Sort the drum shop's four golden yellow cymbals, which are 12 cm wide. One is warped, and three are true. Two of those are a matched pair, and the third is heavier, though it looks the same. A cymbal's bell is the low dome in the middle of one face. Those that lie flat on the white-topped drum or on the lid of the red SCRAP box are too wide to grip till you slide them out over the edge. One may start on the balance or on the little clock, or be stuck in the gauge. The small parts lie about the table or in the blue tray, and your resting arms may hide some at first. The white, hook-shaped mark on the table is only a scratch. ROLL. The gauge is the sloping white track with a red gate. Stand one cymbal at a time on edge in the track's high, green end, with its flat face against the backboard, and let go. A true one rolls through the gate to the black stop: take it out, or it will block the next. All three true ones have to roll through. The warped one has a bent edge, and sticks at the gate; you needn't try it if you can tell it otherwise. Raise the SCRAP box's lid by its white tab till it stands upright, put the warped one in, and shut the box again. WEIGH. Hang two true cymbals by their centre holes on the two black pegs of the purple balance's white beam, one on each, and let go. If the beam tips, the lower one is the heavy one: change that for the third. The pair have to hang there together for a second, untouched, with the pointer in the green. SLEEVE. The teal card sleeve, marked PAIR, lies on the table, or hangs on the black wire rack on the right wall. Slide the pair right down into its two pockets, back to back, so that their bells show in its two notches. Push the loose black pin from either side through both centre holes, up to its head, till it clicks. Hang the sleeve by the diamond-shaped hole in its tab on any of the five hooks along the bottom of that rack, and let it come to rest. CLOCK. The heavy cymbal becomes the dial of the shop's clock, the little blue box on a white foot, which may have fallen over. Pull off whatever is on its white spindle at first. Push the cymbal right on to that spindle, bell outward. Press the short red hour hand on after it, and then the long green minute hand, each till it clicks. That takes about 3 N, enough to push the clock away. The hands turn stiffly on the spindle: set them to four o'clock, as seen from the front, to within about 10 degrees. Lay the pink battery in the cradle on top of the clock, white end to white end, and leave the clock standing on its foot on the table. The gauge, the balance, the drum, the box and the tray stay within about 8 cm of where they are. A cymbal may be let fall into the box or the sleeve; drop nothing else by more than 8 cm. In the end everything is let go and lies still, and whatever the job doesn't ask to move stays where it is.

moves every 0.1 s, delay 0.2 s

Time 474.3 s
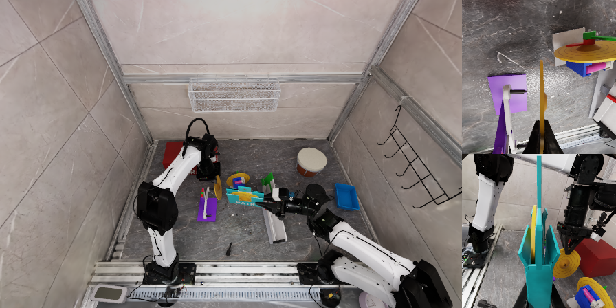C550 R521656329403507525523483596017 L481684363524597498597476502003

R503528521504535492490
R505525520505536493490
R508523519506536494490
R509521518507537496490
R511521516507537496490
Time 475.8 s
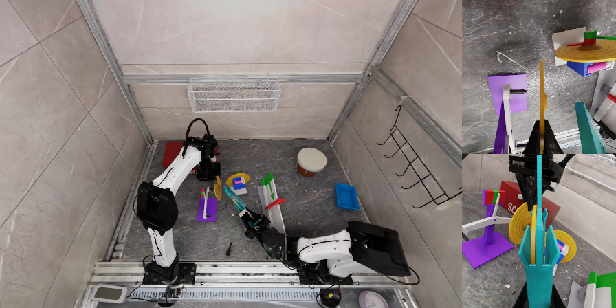C550 R513684330450517585576461552017 L481684363524597498597476502003

R505523493500502503490 L498488500501493500497
R506520494500502502490 L498473501504488498497
R507517495500502501490 L499458502508485496497
R508512496500502501490 L499450503510484495497
R508507497 L502441499511482493497
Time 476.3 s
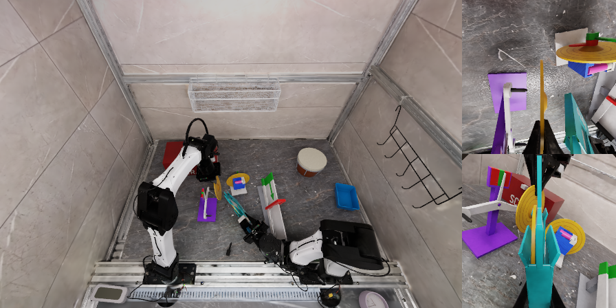C550 R512693329451518585575460552017 L481683363524597498597477507003

R508506497 L506441495510480491497
R508505498 L507448492508482491497
R508506498 L513453485505481490497
R509507498 L520455479503480489497
R509507498 L521461478501482489497
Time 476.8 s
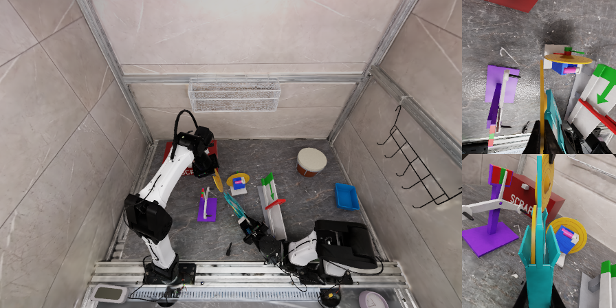C550 R512694328450517585576461552017 L481665362530595514591468527003

R507505498 L523465473499483489497
R504502499 L524470470497483490497
L527473464496483490497
L520479473497487492497
L515484472497490494497
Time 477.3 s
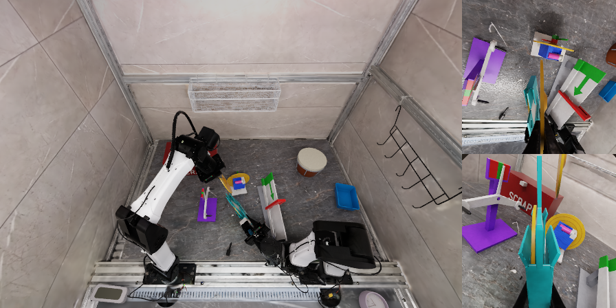C550 R514695328452517586577461551017 L489658352534593516582462542003

L513490471496494497497
L513493471497496498497
L511492477499499497497
L506491486502499497497
L501494493504498496497
